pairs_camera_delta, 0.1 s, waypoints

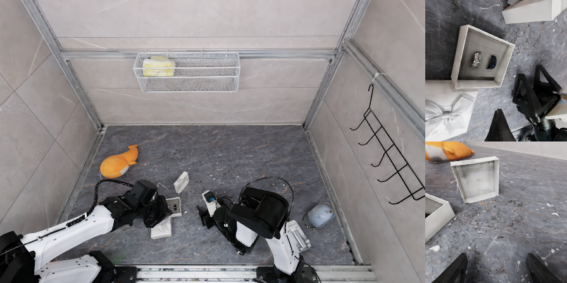R -29 262 908, -53 -33 78, 82 -43 38, 67. L -163 269 821, 49 32 81, 71 -69 -16, 0. Camera 880, 0 -65 -76

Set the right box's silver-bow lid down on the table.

R: position x=-1 y=+0 z=+0 rotation rx=+0.0 ry=-0.2 rz=-0.3 grip=+28 | L: position x=+0 y=-7 z=-3 rotation rx=-3.3 ry=-0.9 rz=-0.8 grip=+40
